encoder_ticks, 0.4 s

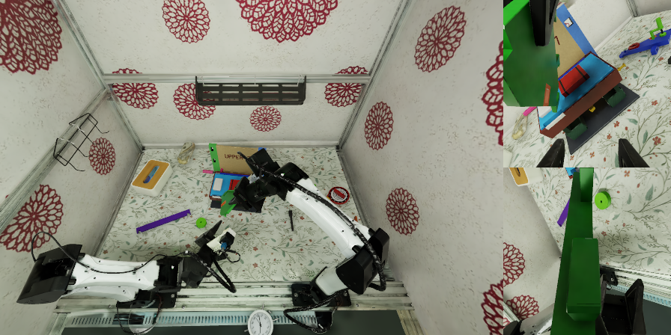R joints 39 86 89 -61 -31 73, 223 -6 273, 4 69 -73, -38 -66 -65, 8. L joints -82 67 23 23 -56 16, 174 32 187, 89 -42 -18, -44 -71 -55, 42. Camera -130 -64 879, 64 0 -77, -1 -100 0
2491,3030,3057,1354,1692,2875,8,1110,2805,2313,2305,1415,2232,42

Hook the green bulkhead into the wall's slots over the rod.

2492,3026,3054,1357,1689,2870,0,1110,2805,2313,2305,1414,2232,42
